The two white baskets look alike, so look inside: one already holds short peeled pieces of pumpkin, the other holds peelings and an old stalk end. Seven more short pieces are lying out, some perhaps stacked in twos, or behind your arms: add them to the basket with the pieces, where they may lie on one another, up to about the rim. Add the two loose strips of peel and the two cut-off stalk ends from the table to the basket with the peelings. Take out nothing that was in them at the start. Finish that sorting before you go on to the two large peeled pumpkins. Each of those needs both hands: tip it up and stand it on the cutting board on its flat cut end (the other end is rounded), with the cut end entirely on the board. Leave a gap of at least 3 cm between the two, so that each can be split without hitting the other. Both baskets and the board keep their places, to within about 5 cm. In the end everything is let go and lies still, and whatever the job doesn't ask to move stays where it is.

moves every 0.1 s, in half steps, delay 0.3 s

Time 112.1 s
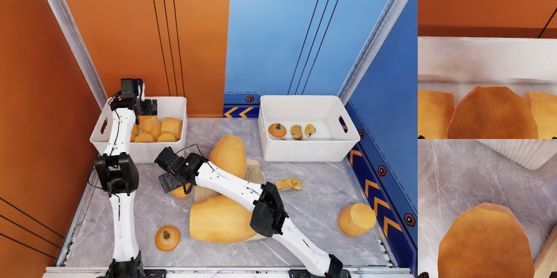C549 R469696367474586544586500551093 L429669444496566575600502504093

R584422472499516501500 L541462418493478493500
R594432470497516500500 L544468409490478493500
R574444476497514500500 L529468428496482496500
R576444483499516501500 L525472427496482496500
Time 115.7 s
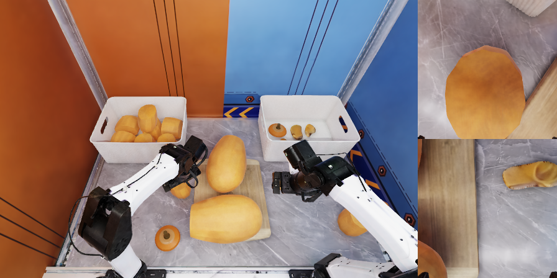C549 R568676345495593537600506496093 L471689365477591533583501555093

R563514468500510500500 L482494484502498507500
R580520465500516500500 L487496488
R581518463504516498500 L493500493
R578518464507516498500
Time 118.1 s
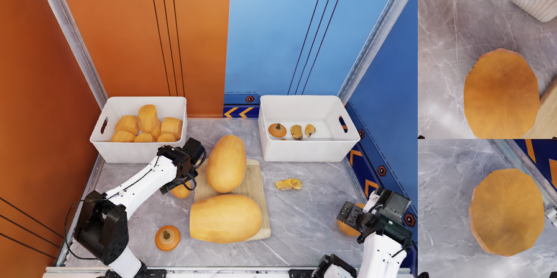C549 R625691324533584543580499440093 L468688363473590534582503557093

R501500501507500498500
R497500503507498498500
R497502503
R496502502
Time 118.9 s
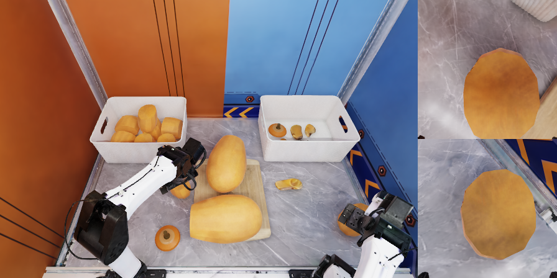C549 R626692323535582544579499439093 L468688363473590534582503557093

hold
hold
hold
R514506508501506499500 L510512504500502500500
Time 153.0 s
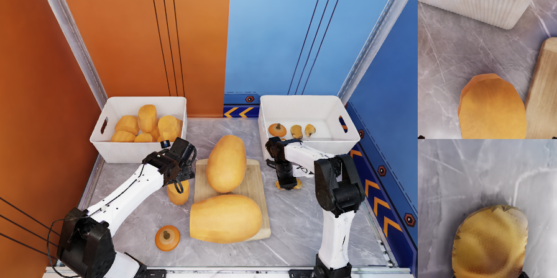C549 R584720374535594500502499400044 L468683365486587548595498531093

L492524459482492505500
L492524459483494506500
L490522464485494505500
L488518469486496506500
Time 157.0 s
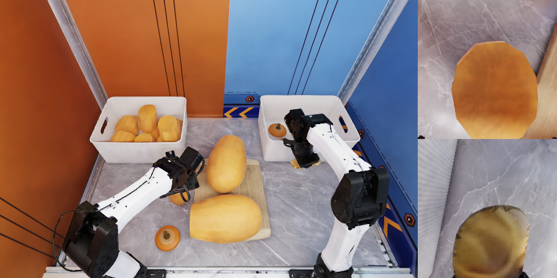C549 R592684379536592514522506403043 L471691358483590539594503534093

R544400555519468485490 L499512507
R540416554517468485490 L499512507
R542434564514466485490 L499510507
R542446572511464485490 L499510507
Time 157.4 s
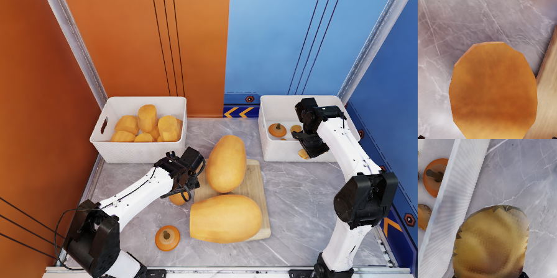C549 R598673385536590524534511407043 L472692359483591539594503535093

R535450571511468488490 L500510506
R532452580515464490490 L500510506
R531452584515462490490 L500512506
R528454578517464491490 L499510507
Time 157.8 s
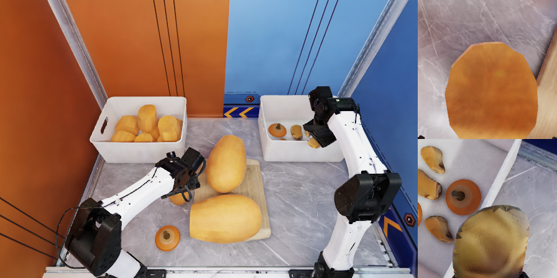C549 R605666392537588531546511412043 L472693359483591539594503535093

R531462584518462490490 L493514510
R532470585517460491490 L489516512
R527470583517464491490 L488516510
R530482585517462491490 L491514513
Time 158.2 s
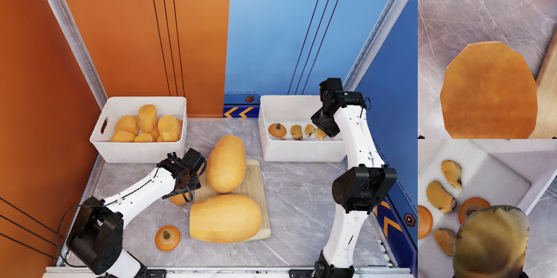C549 R613664403535586538561510421043 L473695359483591539594503535093

R529494580515460490490 L491514513
R526494574514462491490 L491514513
R531502573514464491490 L489518512
R531510570512466493490 L488518513
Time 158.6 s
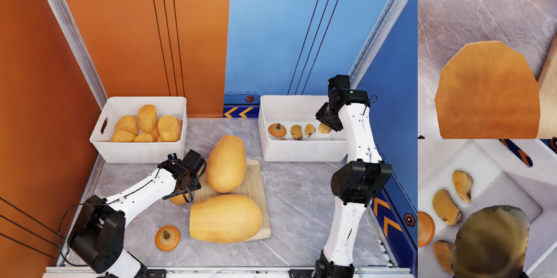C549 R619666412531585543573507432043 L473697360483590539594502535093

R529518566510466493490 L488518513
R527524561510470493490 L488518513
R526530557508472494490 L489518515
R524536550507474496490 L489520515
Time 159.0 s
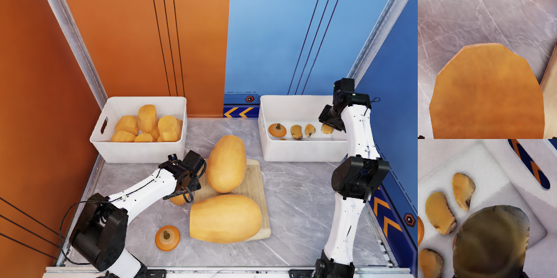C549 R626675419527586544582504443043 L472699361483590539593503536093

R514516543511480497490 L489514512
R511520541510484498490 L489514512
R508524538511488500490 L489514512
R510544539507490501490 L489516512
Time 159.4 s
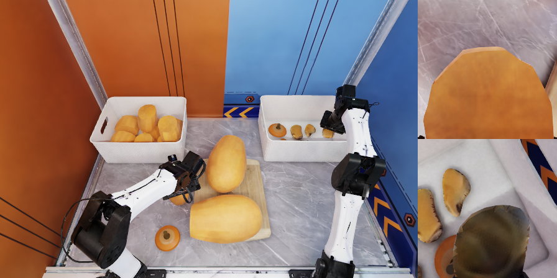C549 R631686423522588542588500453043 L472702362482590539593503536093

R507538534506494503490 L490514510
R502544530504496501490 L490514510
R499534527507498501490 L490514510
R497524527510498501490 L489514509
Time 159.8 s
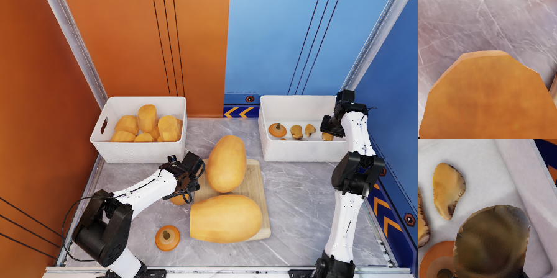C549 R634695425520589540590499457043 L471703363482590539593503536093

R495520528510498501490 L490514507
R497510530511498500490 L490510507
R497508527510498501490 L492508506
R495510526510498501490 L492506506
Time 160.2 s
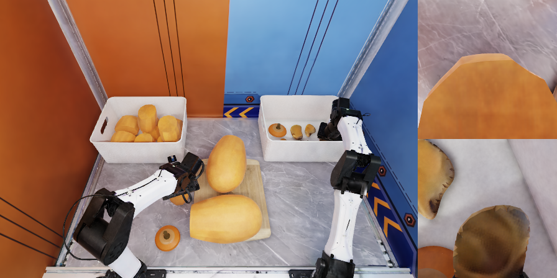C549 R634705424519592535590497457043 L471705363482590540593503536093

R495508523510498501490 L493506504
R495508523510498501490 L493506504
R495504523510498501490 L493506504
R495500526510498501490 L494506503
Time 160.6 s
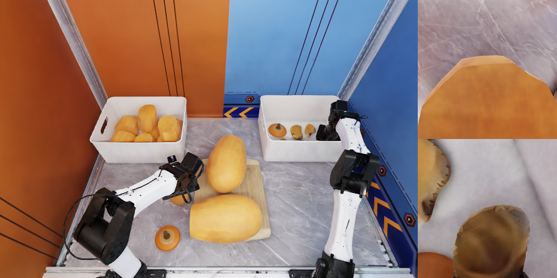C549 R634709424519592534590497458043 L471705364482590540593503536093

R495502526510498501490
R497502524510498501490
R497494524510498501522
R497486524511498500522
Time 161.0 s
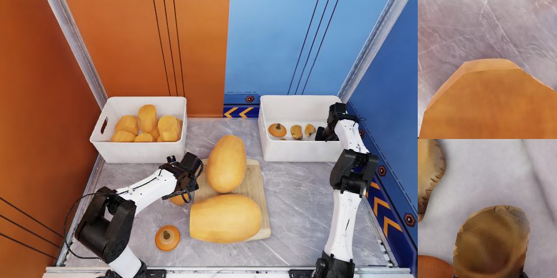C549 R634712424518593533591497458043 L470706364481590539593503536093

R497484524511498500520
R497484524511498500500
R497484524511498500500
R496484521510498501500
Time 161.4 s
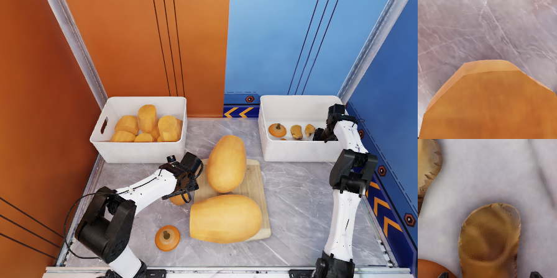C549 R634714424518593532591497458063 L470706364482590539593503536093

R495486517508498500500
R496488513506500500500
R499492507
R500494503
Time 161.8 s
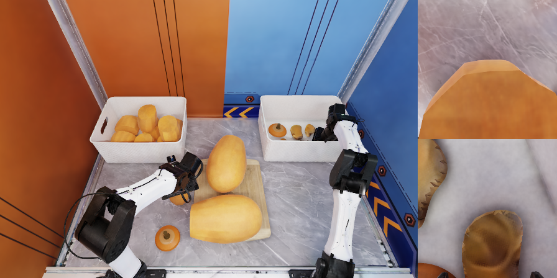C549 R634713425518592535591498458064 L470706364482590539593503536093

hold
hold
hold
hold
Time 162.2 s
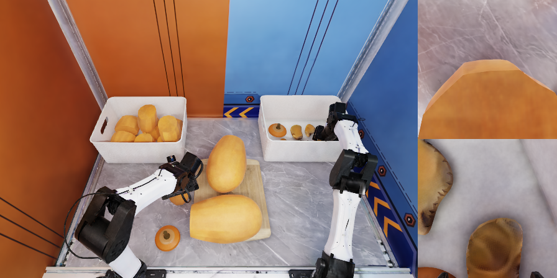C549 R634712427518591537591499458064 L470706364482590539593503536093

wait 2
R498472493499500501530 L499500499499500499465
R497444486499500501530 L497500500499498499465
R497442486500500500516 L497500500499498501471
R473422494504488496500 L492462506504498501471
R450404500507478493500 L489426512510496504471
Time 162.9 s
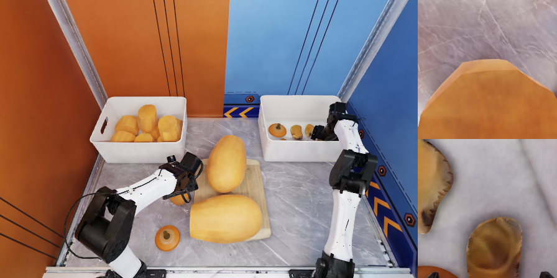C549 R634711427518591537591499458085 L470706364482590539593503536088

R422374498510468493500 L482382513510496504490
R398352495512460493500 L479340519513496504490
R419378487511468494500 L488350530521496498490
R417382469508468497500 L477336545528494496490
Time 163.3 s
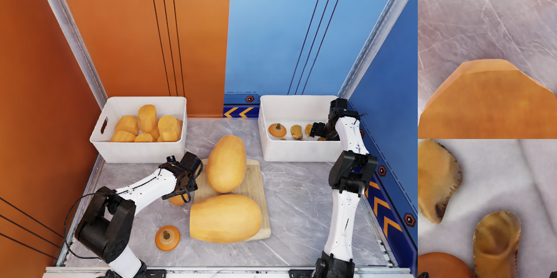C549 R632705427517591537592498462093 L469705363480591536593506536088

R416390455504468498500 L460334545530492498490
R438420455501476499500 L463362537525494499490
R442430454500478500500 L465368541528494499490
R436438451497476500500 L464376538527494501490
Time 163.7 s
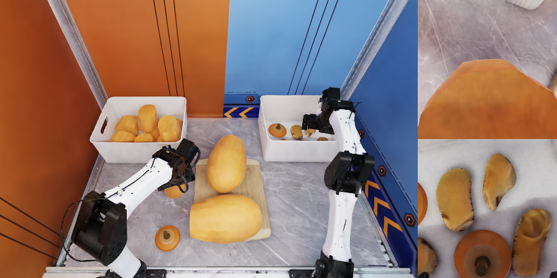C549 R617690427512589543597498478093 L466691366479591535592506539088

R430438448497476500500 L459366544528492502490
R442442454500480500500 L465378546530494500490
R440438450500478500500 L465386552530494500490
R440436447501478501500 L461396554527492503490
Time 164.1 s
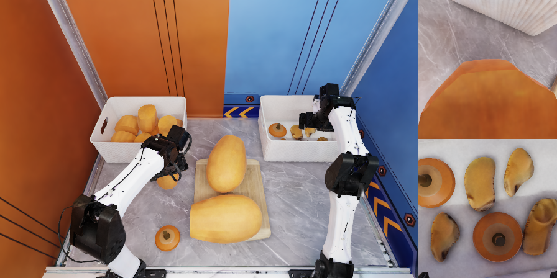C549 R609683421507590543599498488093 L461679369478590537590505542088

R433436440500476500500 L454392561527490503490
R445444448501480501500 L462398555530492500490
R442446445503478500500 L461398559533492500490
R441450440500476500500 L458402565531492502490
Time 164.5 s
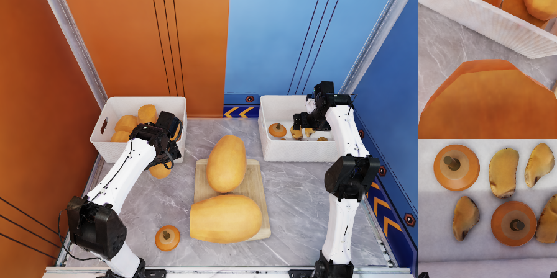C549 R600678416503591542600498497093 L455669375477589539589503546088

R436450431499474499500 L452400578533490503490
R446452447503478500500 L463408569533492503490
R446454441503478500500 L461410568534494502490
R446458435500476500500 L457410569533492503490
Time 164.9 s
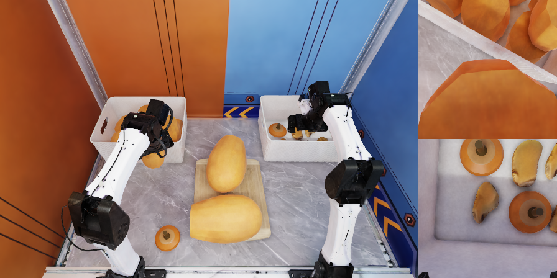C549 R592674409499592540600498507093 L448663382475588541586501551088

R438460428499474499500 L449406584535490503490
R450462442500478500500 L457412572535492503490
R447466437500478500500 L457418569535492503490
R447468431500476500500 L454422572535492503490
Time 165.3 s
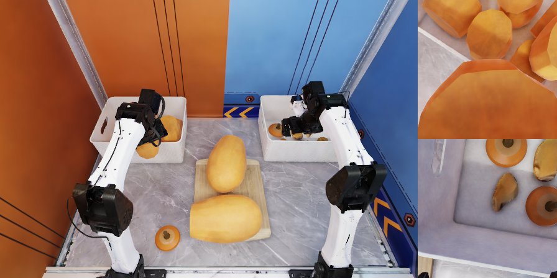C549 R583670403495592539598498517093 L442659390473587542584500555088

R441468420500472500500 L448418588538492503490
R454466438501478501500 L459418574538492503490
R453466436501478501500 L457430569534492505490
R451472432501476501500 L456440568531492505490
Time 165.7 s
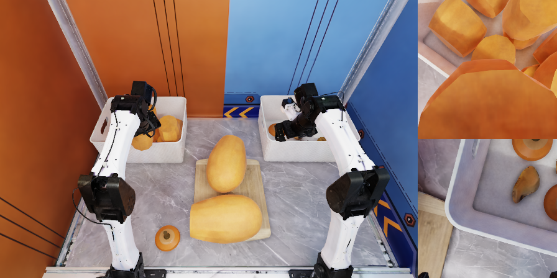C549 R575668395492593536596498528093 L434659399471586542581499559088

R444476420500472500500 L449446581533490503490
R455474434501478501500 L457442566533492503490
R454470435503476503500 L461458551526490505490
R454474432503476503500 L467468541521490504490
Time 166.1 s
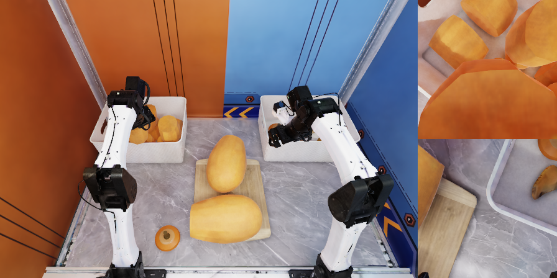C549 R567666388488593535592498538093 L428661407469585542578497562088

R448480421501472501500 L467480544519490504490
R438478414501468501500 L479504546514490502490
R436474413502468504500 L491526541509492503490
R442476416502470504500 L505542535501494501490
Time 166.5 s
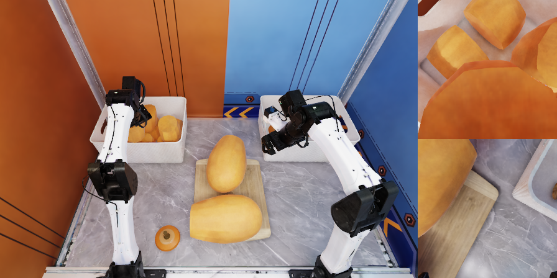C549 R558664380484593533587498548093 L422665413468586541576497565088

R446480414502470504500 L517550529497496500490
R446482411502468504500 L522550523496498502490
R448482415503470506500 L523522519501498501490
R448482415504468507500 L523496513507500501490
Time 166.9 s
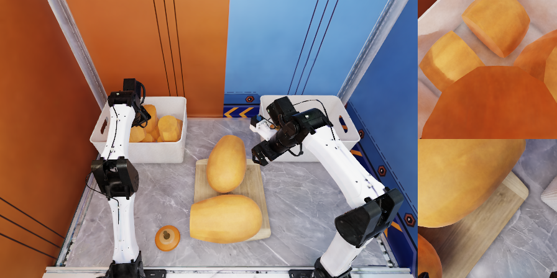C549 R547662369478593530579499562093 L420673417467587538574499567086

R446482417504468507500 L519502512504500498490
R448482421506468508500 L520510511501500499490
R447480422507468510500 L521512506500502497490
R447482422507470510500 L523514502497502494490
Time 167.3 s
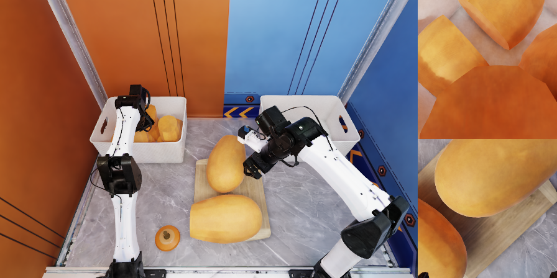C549 R538661357473593526568500573093 L421681418466588533573503568086

R448482424507470510500 L525516499496502493490
R448486427506470511500 L525520496494502495490
R454488432505472510500 L525524496493502493490
R460490440503476508500 L525526494491504495490
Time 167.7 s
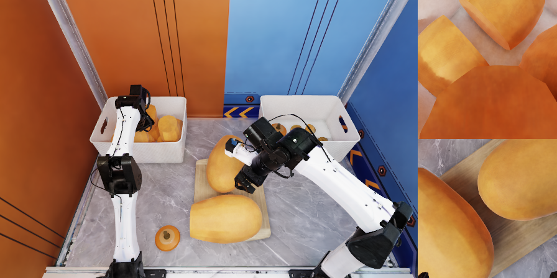C549 R529661347468592523557500582093 L421681418466588533573503568086

R469490449503478508500 L525528494490504493490
R483490465504486507500 L524528495491502495490
R488492469503488506500 L524526495491502495514
R489490471504488507500 L523526496491502495508
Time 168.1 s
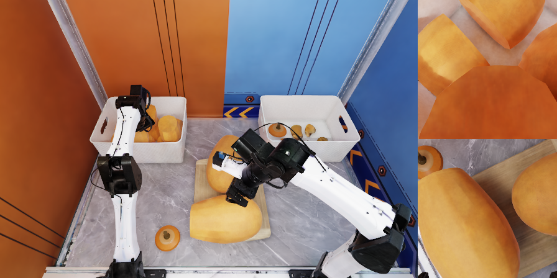C549 R520661336462591518543500590093 L421681418466588532573503568086

R488488469504488507500 L521526495491502495507
R491490472503490506500 L517514499
R494488475503490506500 L514496502
R494488478503490506500 L508494500
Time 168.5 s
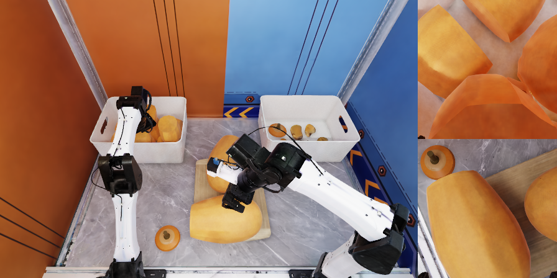C549 R517661332461591516538500593093 L423684417468590529574504568092

R492490476502490507500 L506496500
R492490476502490507500 L504496501
R495490479503492506500 L503496503
R499490483503494506500 L503496503
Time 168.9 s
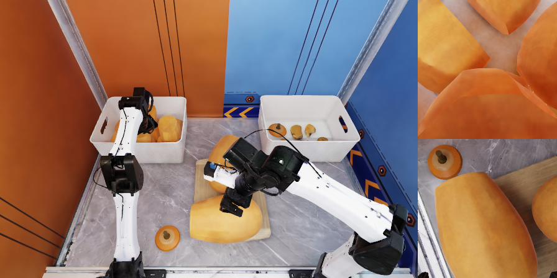C549 R515661330460590515535500594093 L424685417469591528574504567093

R502492489503496506500 L503496503
R504492490503496506500 L502498504
R505490491502496504500 L502498504
R505488491503496506500
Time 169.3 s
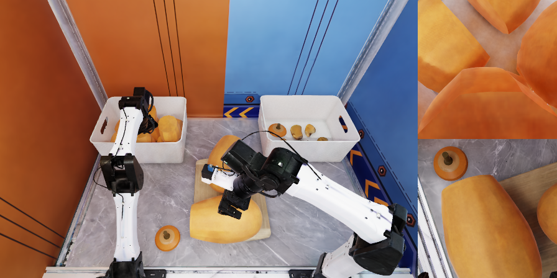C549 R513661328459590514532500595093 L424685417469591528574504568093

R505488491502496504500
R504490493 L502498504
R500494494 L500498503
hold
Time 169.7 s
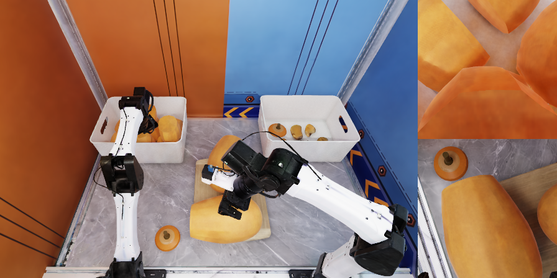C549 R514661328458590514532500595093 L424685417469591528574504568093

hold
hold
hold
hold
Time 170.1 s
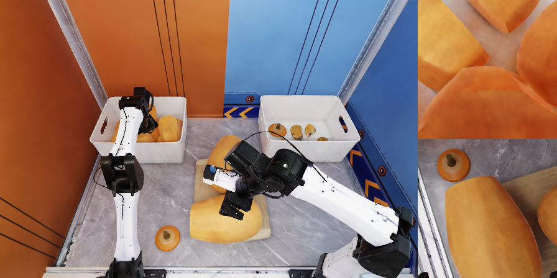C549 R514660327456589514531500595093 L424685417469591528574504568093

hold
L500470500508500500500
L503440497516500501500
L503436497516500501500
L505408494523502502500
L505384494528502502500
L507364493531502502500
L501386493526502502500
R475516501500494494462 L498414479517508502500
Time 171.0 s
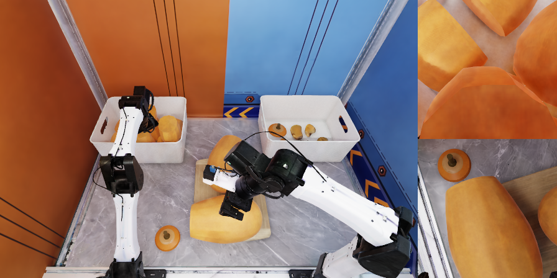C549 R514660327456589514531500595093 L425682417469590531574502567093

R449530499501490487462 L494446456506516503500
R449528499502490489480 L490460458501516501500
R443532502502490489500 L492452459506518503500
R444526505505488489500 L492450459507520504500
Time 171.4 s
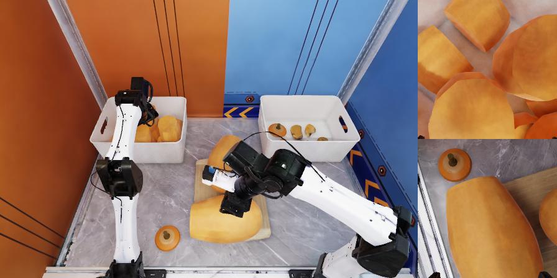C549 R512661327457589513529500596066 L428669418470585542576495565093

R431526506507486490500 L490458444502522504500
R428538501505484489500 L488454437502526504500
R432546499505486486500 L485452434504528504500
R434544501504486487500 L484456430504528504500
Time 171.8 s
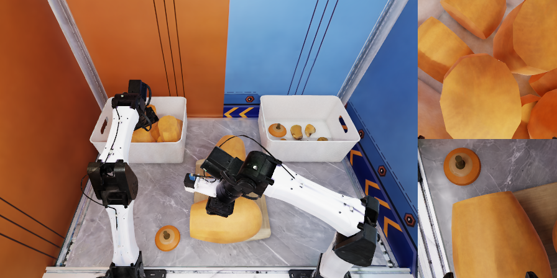C549 R501666326462592509522500598056 L430667412474586544582496556093

R433544498505488489500 L485458428506528505500
R436550495504488490500 L488460428506530505500
R440554493502488489500 L489464427506532505500
R462538497503492491500 L488470448504522504500
